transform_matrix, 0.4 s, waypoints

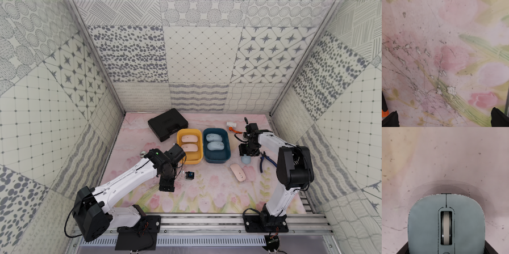R 361 -283 35, 12 -1 -99, -2 -100 0, 59. L 170 151 137, 10 -9 -99, -99 9 -11, 92. Camera -109 63 883, 63 -1 -78, 0 -100 1
right matrix: 0.993 -0.024 0.117 0.361 -0.024 -1.000 -0.006 -0.283 0.117 0.003 -0.993 0.035; gripper: 0.059
left matrix: -0.100 -0.990 0.098 0.170 -0.992 0.092 -0.088 0.151 0.078 -0.106 -0.991 0.137; gripper: 0.092

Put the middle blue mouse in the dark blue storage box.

right matrix: 0.943 0.324 0.075 0.361 0.323 -0.946 0.030 -0.253 0.081 -0.004 -0.997 0.095; gripper: 0.054
left matrix: -0.102 -0.990 0.102 0.170 -0.991 0.093 -0.092 0.150 0.082 -0.110 -0.991 0.137; gripper: 0.093
